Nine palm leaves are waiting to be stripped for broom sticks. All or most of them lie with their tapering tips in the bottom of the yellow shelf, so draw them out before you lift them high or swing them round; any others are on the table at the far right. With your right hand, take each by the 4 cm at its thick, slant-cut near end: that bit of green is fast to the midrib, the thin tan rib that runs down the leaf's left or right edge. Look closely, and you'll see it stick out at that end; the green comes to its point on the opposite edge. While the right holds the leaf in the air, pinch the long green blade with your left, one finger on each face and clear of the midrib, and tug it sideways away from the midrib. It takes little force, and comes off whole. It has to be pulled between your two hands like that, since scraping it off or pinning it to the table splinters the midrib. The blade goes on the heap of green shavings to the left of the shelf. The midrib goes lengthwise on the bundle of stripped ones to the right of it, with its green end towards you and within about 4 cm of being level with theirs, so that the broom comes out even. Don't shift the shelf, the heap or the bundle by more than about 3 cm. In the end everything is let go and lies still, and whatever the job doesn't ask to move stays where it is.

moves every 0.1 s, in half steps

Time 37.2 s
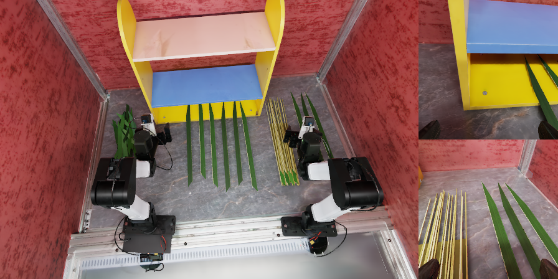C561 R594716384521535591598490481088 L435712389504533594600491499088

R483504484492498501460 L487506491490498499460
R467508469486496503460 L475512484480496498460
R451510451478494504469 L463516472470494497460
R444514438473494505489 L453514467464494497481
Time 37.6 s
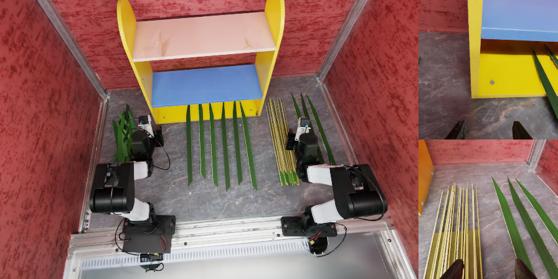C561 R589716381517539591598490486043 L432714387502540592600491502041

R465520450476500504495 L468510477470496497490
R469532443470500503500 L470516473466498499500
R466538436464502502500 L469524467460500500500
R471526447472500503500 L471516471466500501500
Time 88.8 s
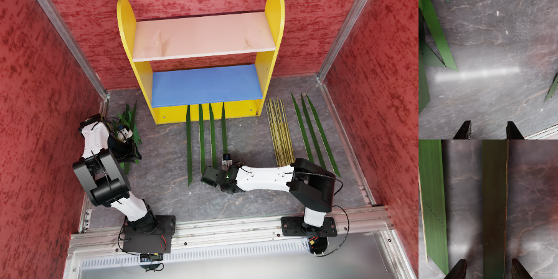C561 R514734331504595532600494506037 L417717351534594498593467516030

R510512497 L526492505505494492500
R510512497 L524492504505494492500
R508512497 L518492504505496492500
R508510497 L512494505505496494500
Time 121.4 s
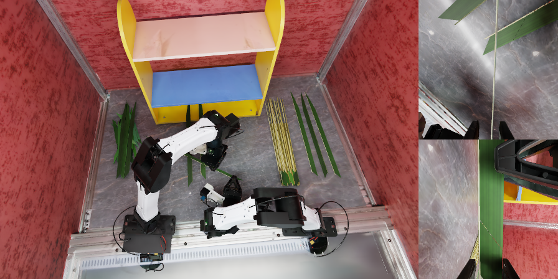C561 R515712327519515597502401515021 L495714337500596473547523585016

L502504502
hold
hold
L498500500500500500485
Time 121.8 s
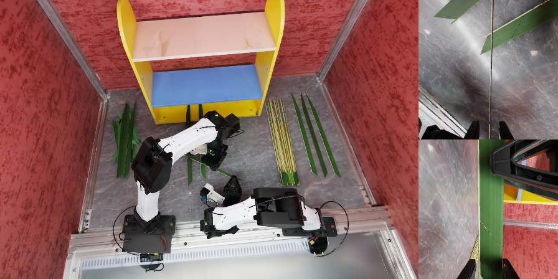C561 R515712327519515597502401515021 L496714338501597474547522586010

L498500500500500500485
hold
hold
hold
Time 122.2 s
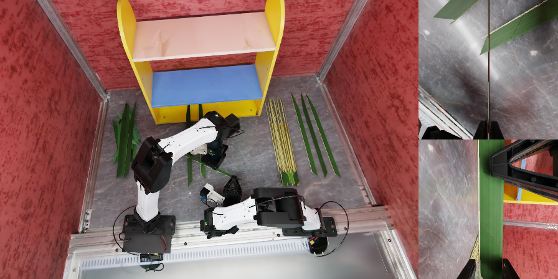C561 R515712327519515597502401515021 L496715338501597474547522585002

hold
L500484502
L500468504
L501446508
L503428512
L501444508
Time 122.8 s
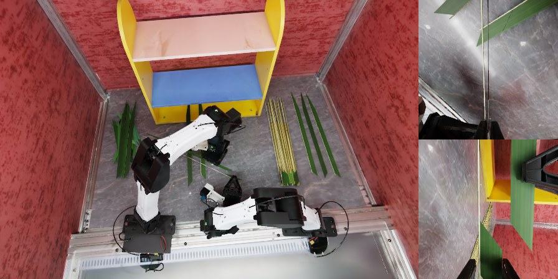C561 R515712327519515597502401515021 L497708339503597477548519586002

L492474497493502505499
L485498490491502509499
L488502495493502507499
L494500497496502504499
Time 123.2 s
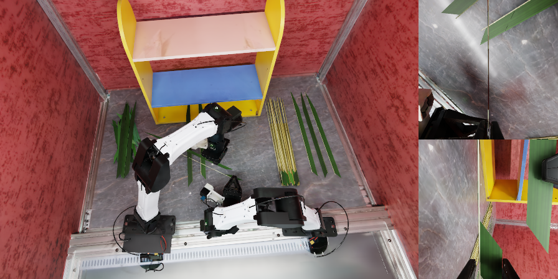C561 R515712327519515597502401515021 L497705339502597475547521586002

L496500500
hold
hold
hold
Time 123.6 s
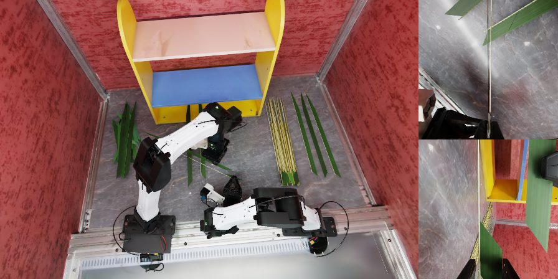C561 R515712327519515597502401515021 L497705339501597474547522585002

hold
hold
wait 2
R514508497499504508490 L482496502504500504499
R531516495498510518490 L461494506505500507499
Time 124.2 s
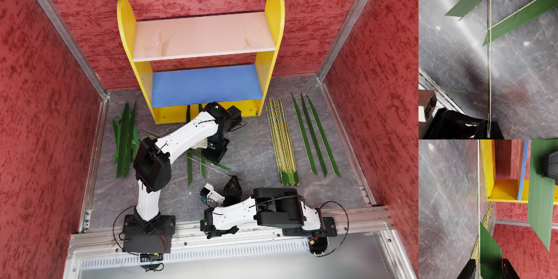C561 R516713327519515597502401515021 L496705339501597474548522585002

R553524491499516532490 L433490510511502511499
R567528490500520546490 L411488509513504515499
R571524491500522558490 L403482509517508516499
R565516490500522566490 L403482511517510514499
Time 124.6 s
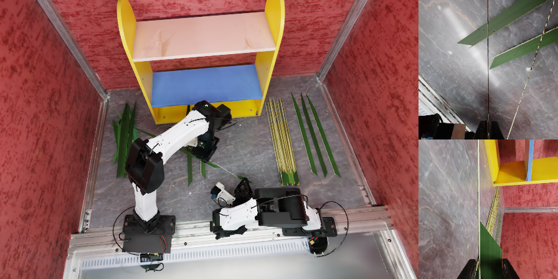C561 R528717327526519595516402515021 L485704341495597478546522586002

R559512490501522570490 L405488509515512513499
R555514491503522571490 L406494511513514515499
R555512493505520571490 L410498511513518513499
R553512497507520569490 L414500512511520513499
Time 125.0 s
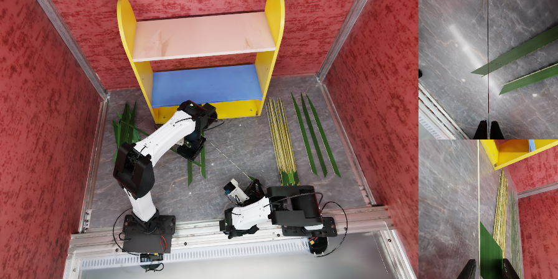C561 R539718326530525592544411510021 L471704343487597481548523584002

R550506499509520569490 L418500514511522511499
R546504502511520569490 L422502518511522509499
R548502507513520568490 L424506519509526509499
R547500509513520568490 L424508519509526509499
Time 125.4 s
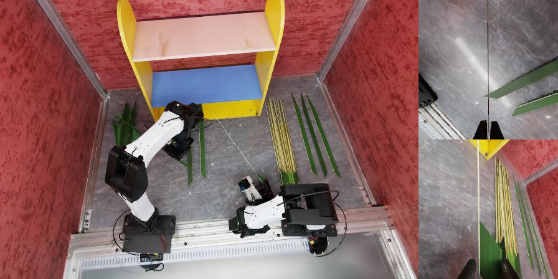C561 R548718326530529591567426501021 L459705344482597482554526580002

R547496513516520566490 L424508521507530509499
R547494517518520566490 L424510521505532509499
R546490523520520564490 L419510522503538508499
R544488526520520562490 L415514522501542510499
